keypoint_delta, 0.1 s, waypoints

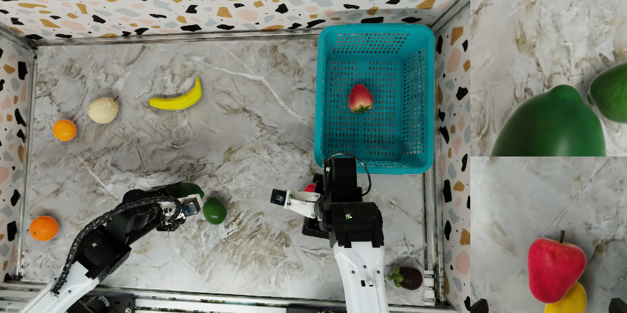R 98 747 -54, -14 99 4, 22 0 97, 88. L -217 759 -37, 47 79 39, 29 28 -91, 55. Camera 854, -12 99 7, 99 12 0

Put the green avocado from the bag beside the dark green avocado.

R500517501490499506512499499 L492522503496499506502506488
